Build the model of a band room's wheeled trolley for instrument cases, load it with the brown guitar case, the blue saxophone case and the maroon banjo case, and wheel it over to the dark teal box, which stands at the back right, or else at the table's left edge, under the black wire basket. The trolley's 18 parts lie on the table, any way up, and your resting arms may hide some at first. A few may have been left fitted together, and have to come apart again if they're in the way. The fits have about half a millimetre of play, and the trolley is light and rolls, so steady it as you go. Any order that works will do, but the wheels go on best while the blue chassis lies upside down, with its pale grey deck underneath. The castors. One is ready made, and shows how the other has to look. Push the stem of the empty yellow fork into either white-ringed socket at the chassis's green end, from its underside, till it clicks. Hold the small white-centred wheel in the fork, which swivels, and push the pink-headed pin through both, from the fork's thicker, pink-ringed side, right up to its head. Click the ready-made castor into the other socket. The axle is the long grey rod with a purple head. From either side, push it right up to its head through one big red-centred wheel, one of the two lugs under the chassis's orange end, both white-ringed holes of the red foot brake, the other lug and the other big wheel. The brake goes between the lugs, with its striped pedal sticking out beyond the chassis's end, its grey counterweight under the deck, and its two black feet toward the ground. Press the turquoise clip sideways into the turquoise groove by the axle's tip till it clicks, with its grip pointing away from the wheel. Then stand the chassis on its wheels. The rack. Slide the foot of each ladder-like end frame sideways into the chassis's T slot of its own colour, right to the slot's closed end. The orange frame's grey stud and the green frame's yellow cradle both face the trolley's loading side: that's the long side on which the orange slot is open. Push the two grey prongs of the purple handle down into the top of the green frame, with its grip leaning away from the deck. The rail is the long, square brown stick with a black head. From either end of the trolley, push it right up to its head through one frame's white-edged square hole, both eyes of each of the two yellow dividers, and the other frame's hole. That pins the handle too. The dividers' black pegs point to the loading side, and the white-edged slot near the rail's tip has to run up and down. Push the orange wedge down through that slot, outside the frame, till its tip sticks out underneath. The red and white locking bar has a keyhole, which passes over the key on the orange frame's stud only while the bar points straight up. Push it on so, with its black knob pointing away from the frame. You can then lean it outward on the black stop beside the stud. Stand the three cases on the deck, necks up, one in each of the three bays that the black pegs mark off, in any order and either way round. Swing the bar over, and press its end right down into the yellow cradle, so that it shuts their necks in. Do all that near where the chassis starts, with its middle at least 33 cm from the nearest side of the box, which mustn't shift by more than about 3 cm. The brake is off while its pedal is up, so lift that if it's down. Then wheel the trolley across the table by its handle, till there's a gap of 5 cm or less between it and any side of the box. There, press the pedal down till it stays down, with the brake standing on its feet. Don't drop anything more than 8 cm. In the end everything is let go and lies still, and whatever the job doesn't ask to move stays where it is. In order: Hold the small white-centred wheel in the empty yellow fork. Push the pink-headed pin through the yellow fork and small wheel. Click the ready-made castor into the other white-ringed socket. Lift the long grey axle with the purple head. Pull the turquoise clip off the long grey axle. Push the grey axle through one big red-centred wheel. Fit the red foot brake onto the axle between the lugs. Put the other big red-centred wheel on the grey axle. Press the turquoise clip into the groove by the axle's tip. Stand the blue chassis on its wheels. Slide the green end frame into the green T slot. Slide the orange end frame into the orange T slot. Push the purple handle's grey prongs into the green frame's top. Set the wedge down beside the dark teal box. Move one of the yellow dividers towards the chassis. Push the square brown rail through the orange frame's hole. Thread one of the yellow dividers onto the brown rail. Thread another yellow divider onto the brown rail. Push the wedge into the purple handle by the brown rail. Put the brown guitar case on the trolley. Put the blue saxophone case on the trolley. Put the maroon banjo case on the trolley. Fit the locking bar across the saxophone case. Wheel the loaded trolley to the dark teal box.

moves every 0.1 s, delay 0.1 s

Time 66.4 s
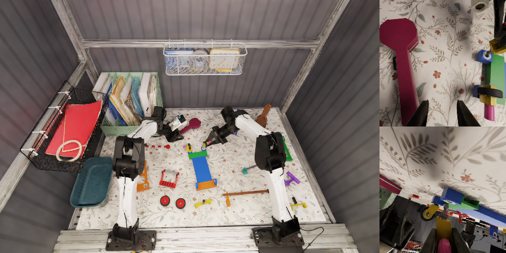C551 R520710385428568484549532419017 L485709398566572522542489410034

R499512499
R499510499
R500510499
R500510498
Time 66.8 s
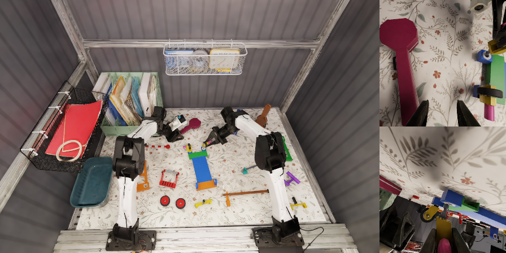C551 R520710385428568484549533419017 L485709398566572522542489410034

R501510499
R501509499
R501508499
R501508499
R501508499
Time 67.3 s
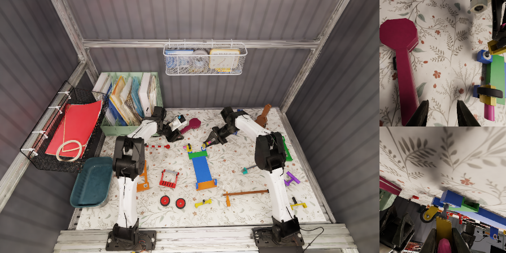C551 R520710385428567484549532419017 L485709398566572522542489410034

R501508499
R502507499
R503507500
R503506500
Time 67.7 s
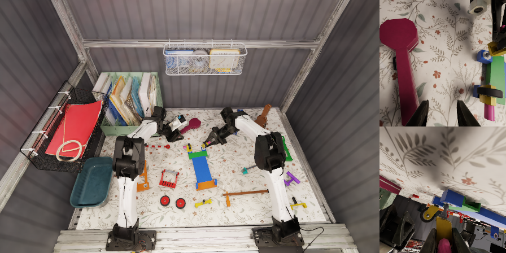C551 R519710385427566483548533419017 L485709398566572522542489410034

R503506500
R502506500
R502506500
R503506500
R503506500
R503506500
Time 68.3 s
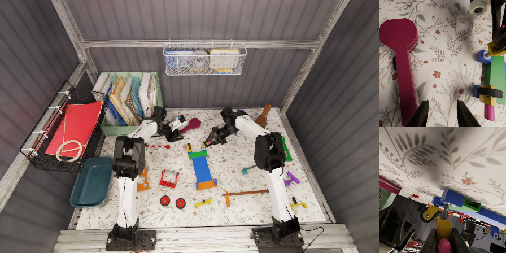C551 R519710385427566483548532419017 L485709398566572522542489410034

R502506500
R502506500
R502505500
R503504499
R503502497498500497490
R502498497498500497490
R502494497498500497490
R501490499500500497490
R500487501
R499487500
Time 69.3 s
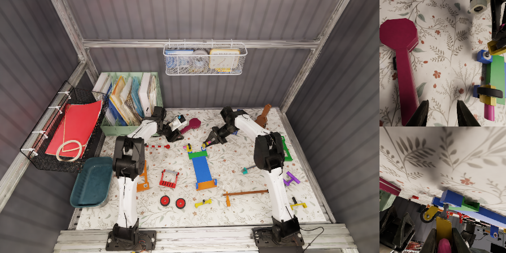C551 R520710385429568482549530418017 L485709398566572522542489410034

R498487500
R497487499
R497487499
R497487500502500502490
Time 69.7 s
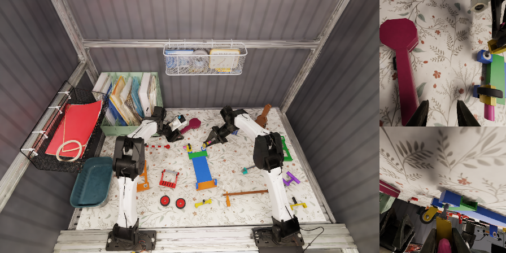C551 R520710385430569482550528418017 L485709398566572522542489410034

R497488500502499502490
R497488499502499502490
R497488500502499502490
R497488500502500503490
R496488500502500503490
R496489500502500503490
R497489500502499503490
R497489500502500503490
R497490500502500503490
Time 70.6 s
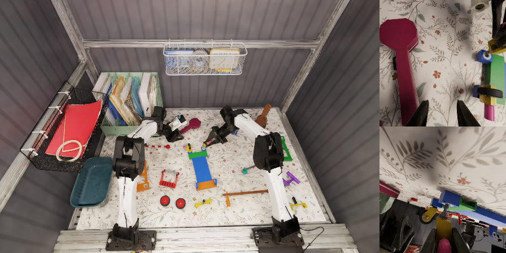C551 R520710385431570482550528418017 L485709398566572522542489410034

R498490501
R497491502502500503490
R497493502
R497495501
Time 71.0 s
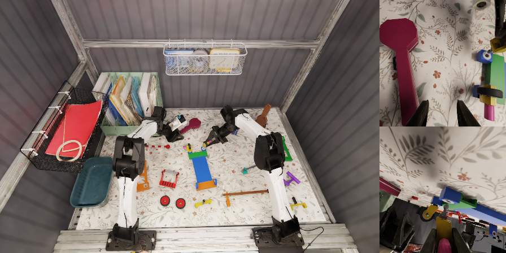C551 R520709385430570483550530418017 L485709398566572522542489410034

R498496500
R498497500
R498497500
hold
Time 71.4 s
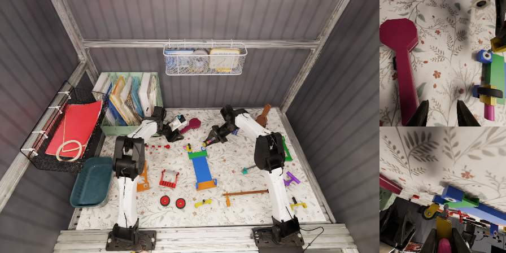C551 R520708385429569483549531419017 L485709398566572522542489410034

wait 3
R501500500501499500490
R502500500502499501490
R503502499
R503504498
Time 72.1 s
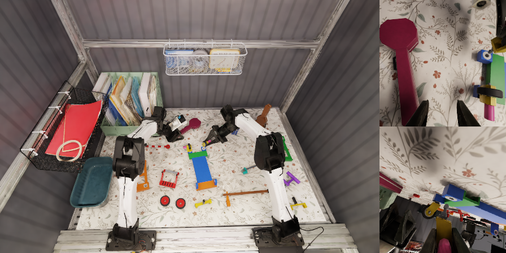C551 R519707385429568483549531419017 L485709398566572522542489410034

R504506498500499500490
R504508498
R503508499
R503508499
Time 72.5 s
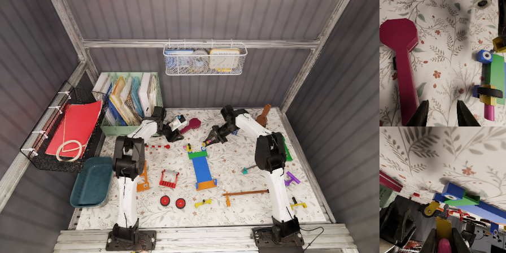C551 R519707385429568484549532419017 L485709398566572522542489410034

R503508499
R504508499
R503508499
R503507499
R502505499
R502504499
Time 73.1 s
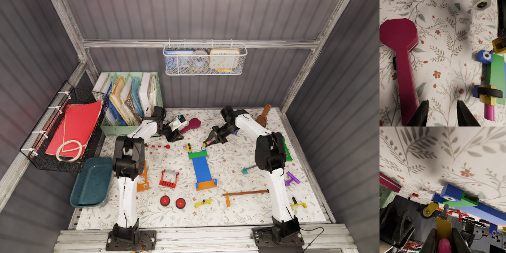C551 R520708384429568483550532419017 L485709398566572522542489410034

R501504499
R500502500
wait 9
R501502501
R501503502
R501504502
R502506502
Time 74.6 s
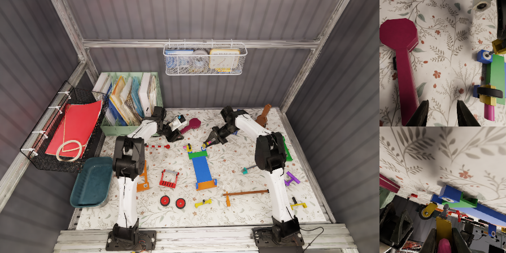C551 R520709384429568483550532420017 L485709398566572522542489410034

R502508502
R501510502
R501511502
R500511502
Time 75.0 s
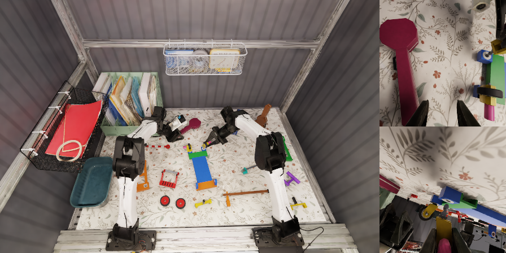C551 R520710384429568482550531419017 L485709398566572522542489410034

R500510501
R500511501
R501511500
R501511499
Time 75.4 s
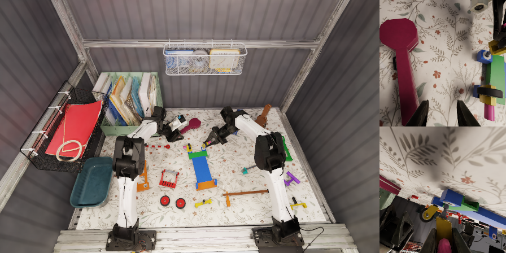C551 R520710385429568483550533420017 L485709398566572522542489410034

R501511498
R501510497
R501510497
R501510497
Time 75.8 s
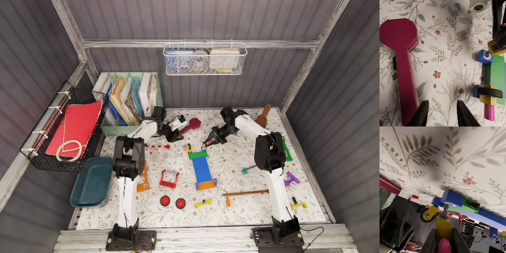C551 R519710385429568484550533420017 L485709398566572522542489410034

R501509498
R502509498
R502509498
R503508499
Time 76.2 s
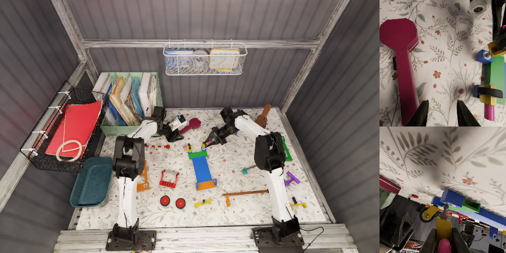C551 R519710385427567483549533420017 L485709398566572522542489410034

R503508500499501497490
R503508500500501497490
R503507499500500497490
R503507500500501497490
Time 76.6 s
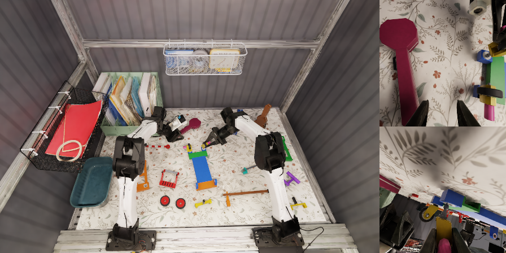C551 R519711384426565482549534419017 L485709398566572522542489410034

R504507501500501496490
R504507501500501496490
R504507501500501496490
R504507501500501496490
R504506501500501496490
R504506501500501496490
R504506501500501496490
R504507501500501496490
R504505500499501495490
R503503498499501495490
R503499499499501495490
R503495499499501495490
R501490500500501495490
R499486500500501495490
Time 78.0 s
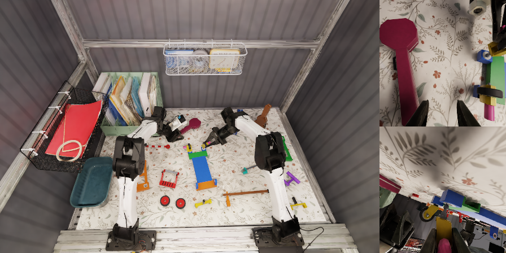C551 R519711385427566483549533419017 L485709398566572522542489410034

R498487499500501497490
R496484502
R496480502501501503490
R495479502501500503490
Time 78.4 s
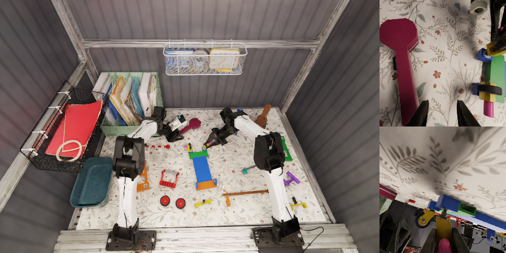C551 R520712384431570483551530419017 L485709398566572522542489410034

R495479502501500504490
R495479502501500504490
R495481502501501504490
R495483501501500504490
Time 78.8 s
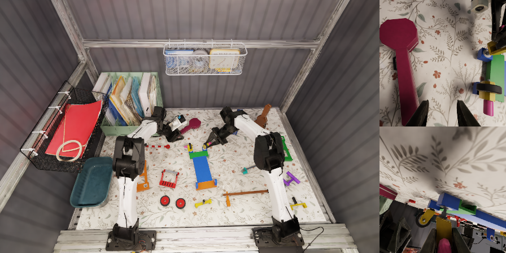C551 R521711384432571482551529419017 L485709398566572522542489410034

R495485501502500504490
R495486501502500504490
R496488500501500504490
R496489500502500503490
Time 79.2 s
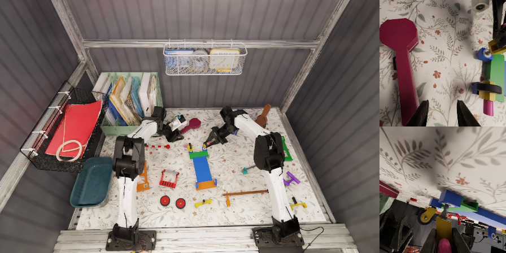C551 R520710384431570483550529418017 L485709398566572522542489410034

R497490501502500502490
R498492501
R499495500
hold
